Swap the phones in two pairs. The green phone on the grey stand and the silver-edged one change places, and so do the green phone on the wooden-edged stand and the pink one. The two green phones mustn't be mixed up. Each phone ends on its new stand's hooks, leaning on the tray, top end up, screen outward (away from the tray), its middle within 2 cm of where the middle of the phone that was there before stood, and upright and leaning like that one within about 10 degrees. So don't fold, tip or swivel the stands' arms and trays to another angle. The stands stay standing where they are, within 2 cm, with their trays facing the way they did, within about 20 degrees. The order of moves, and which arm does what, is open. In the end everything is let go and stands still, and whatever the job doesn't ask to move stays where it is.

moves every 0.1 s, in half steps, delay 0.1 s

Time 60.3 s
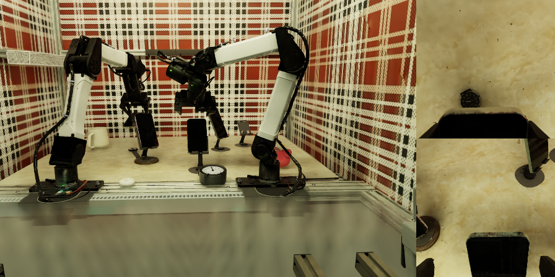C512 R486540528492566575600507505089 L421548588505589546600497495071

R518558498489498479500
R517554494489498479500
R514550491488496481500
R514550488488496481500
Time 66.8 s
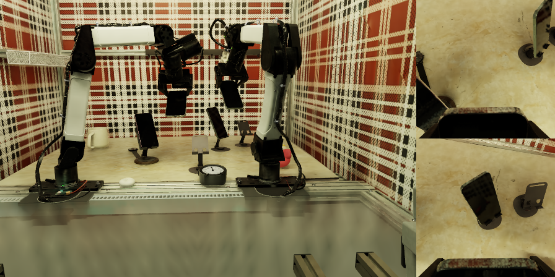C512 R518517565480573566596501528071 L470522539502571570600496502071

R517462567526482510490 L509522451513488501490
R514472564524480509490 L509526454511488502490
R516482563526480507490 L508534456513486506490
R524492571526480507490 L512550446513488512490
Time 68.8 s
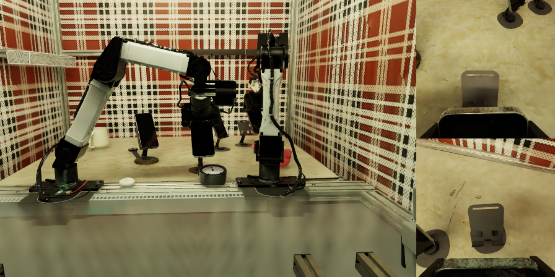C512 R546545595470564571593504536071 L492546506499562578600494506071

R486492528513492504490 L480496507509500514490
R483490525513492504490 L480496507511500515490
R480488525512492505490 L482498505509500514490
R480490525510492504490 L487500505506500511490
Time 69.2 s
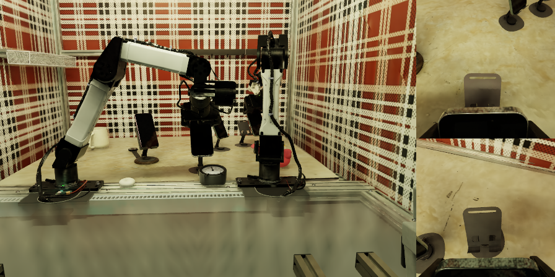C512 R547548597470564571593504536071 L490545507496560580600497506071

R480490525510492504490 L493502502503500506490
R478484524510492504490 L496502502
R480476522513492504490
R481470521513494504490
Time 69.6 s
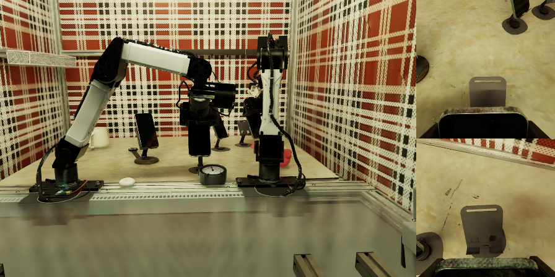C512 R546551597469565570593505537071 L489545507496558581600499506071

R484466521516494504490
R482466519514494505490
R484468518513494504490
R484468518513494504490
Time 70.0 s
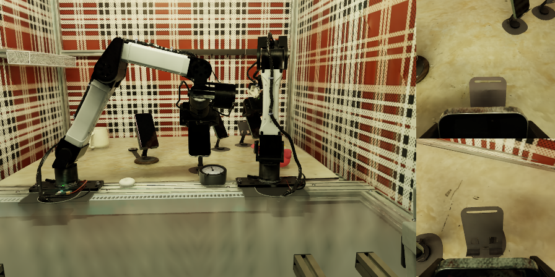C512 R546550598469564570593504537071 L489545507495558581600499506071

R485472516513494504490
R488474513510496504490
R493480510506498503490
R497488506
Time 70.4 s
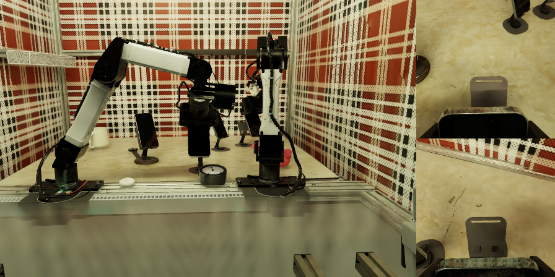C512 R544547600467560573592503539071 L489545507495558581600500506071

R500496500
R500504497
R501508496
R501508496
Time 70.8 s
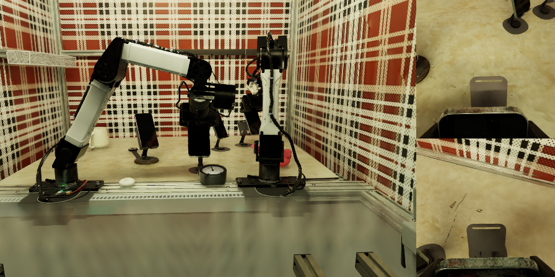C512 R544546600466559573592503540071 L489545507495558581600499506071

R501508496
R501506496
R501506496
R501506496
R501506496
R500506497
R498506511497502500490 L507494522500504500490
R495506526496506499490 L513490548501508499490
R485502549497504500490 L510484572504508498490
R477490563 L503474592504504496490
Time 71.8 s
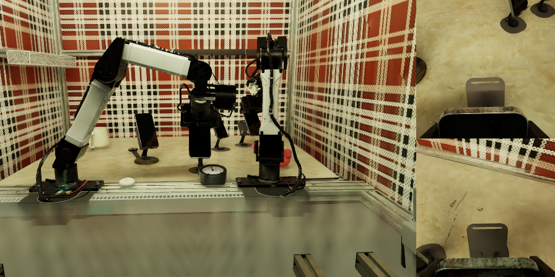C512 R542548604466561571592505540071 L490548513495559581600502504071

R477484566 L501462591505504494490
R478480569 L501460588505504491490
R478480572504504498490 L502466586502504491490
R486486557 L503472568502504491490
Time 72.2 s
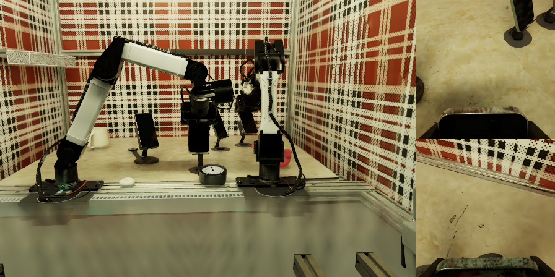C512 R537546615465560572591504540071 L488546528494558581600502505071

R487490547504504498490 L504476558502504491490
R489492542504504498490 L505478548501504490490
R496498531506504500490 L506484532501502490490
R501506520507502498490 L502490524502500489490
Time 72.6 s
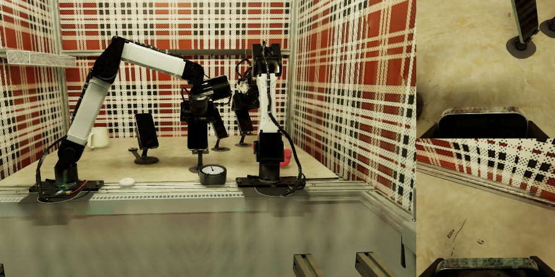C512 R534546620465559572591505541071 L488546534495558581600502505071

R509506505508502500490 L506496505504500490490
R513504501510502498490 L508500491507500490490
R514510494506500500490 L509498487505500491490
R512504490507498501490 L508502485507500493490
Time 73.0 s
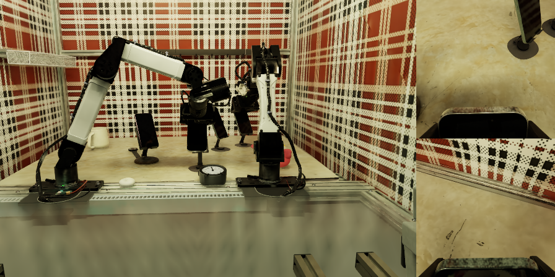C512 R534549620465559572591505541071 L487549533495558581600503505071

R511496491508498500490 L508494491507498493490
R509496490 L508488497508498491490
R507498493 L507482504508498491490
R504500496 L507480504507498493490
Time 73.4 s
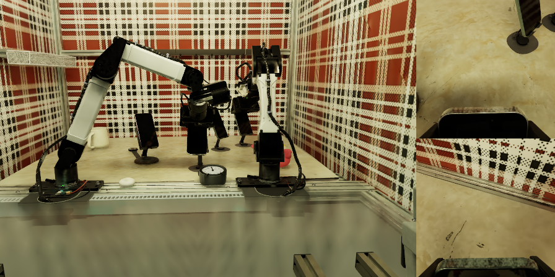C512 R534549620463557574591504542071 L487550532495558581600502504071

R503502497500502497519 L506480503505498494520
R501502499499502499519 L506478503505498494520
R503500500500502497515 L506478503505498494515
R506502500 L509480502505498494500
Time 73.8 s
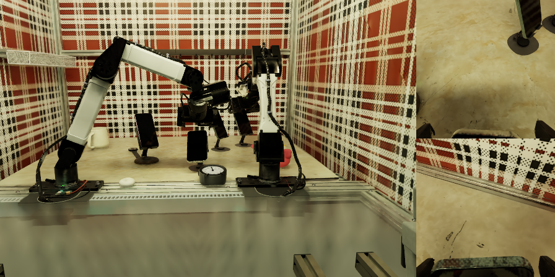C512 R534549620463557574591504542088 L487550532494557582600503505089

R511496491 L510476495504500493500
R515490484 L509472487504500493500
R519484477 L509472478503500494500
R518478468 L506470476
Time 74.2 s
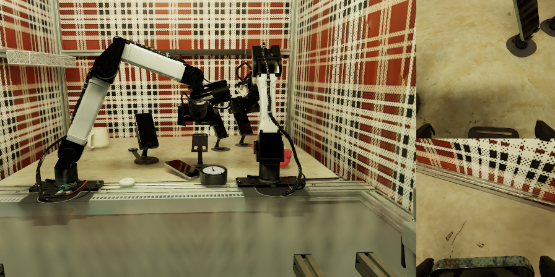C512 R534549619463557574591505541089 L488547530496557582600501504089

R525462452 L504464469
R533450440 L503462462
R534448433 L499462456
R528454436 L497466459
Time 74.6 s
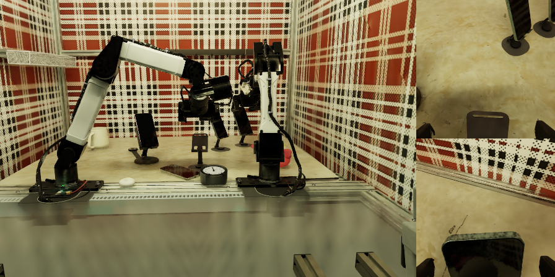C512 R538542612465556575592504540089 L490542524498556583600498504089

R521468441497498497500 L491476465
R518482448494496497500 L490482472502496504500
R515492454494496497500 L492488479500496506500
R511498464494498497500 L495496487500496506500
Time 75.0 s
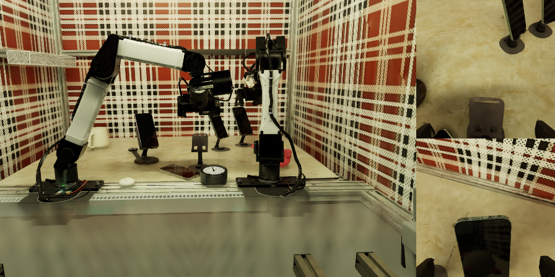C512 R541538607464556575591504540089 L489537519498556583600498504089

R508496467 L497502489500498506500
R507492471 L499506489
R510488471 L504504487
R513486471 L508500485
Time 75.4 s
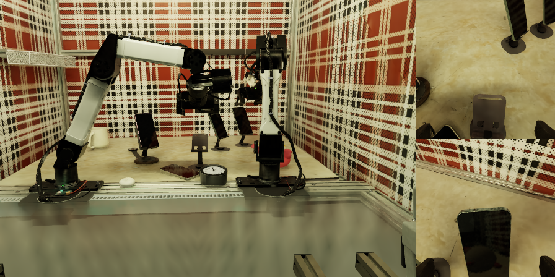C512 R541537605464557574591505540089 L488536518497556583600498505089

R513486471500500497500 L506500487
R511488470 L504502487
R507492474 L501506493
R506494478 L501508496
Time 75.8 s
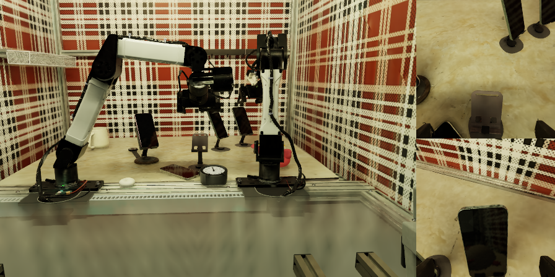C512 R543535603465556575592505540089 L489535516497556583600498505089

R505498483 L501510499
R505500483 L504510498
R506498484 L504510498
R506498484 L504510498
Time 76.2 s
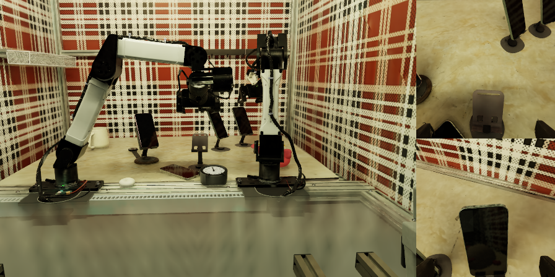C512 R543535603465557574591505540089 L489535516496556583600499505089

R504498487 L504508498
R502498491 L503504500
R498502496
R500504497
